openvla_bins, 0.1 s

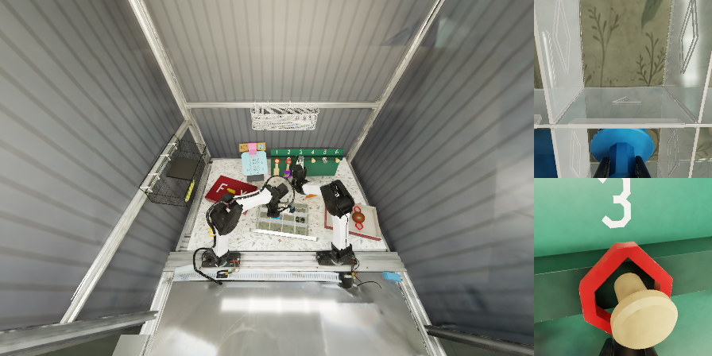R 222 -87 1023, 25 -61 75, 97 16 -19, 16. L 52 221 900, 16 64 75, -14 77 -62, 16. Camera 897, -2 -61 -79

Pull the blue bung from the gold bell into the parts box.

128 128 128 128 128 128 0 128 128 128 128 128 128 0
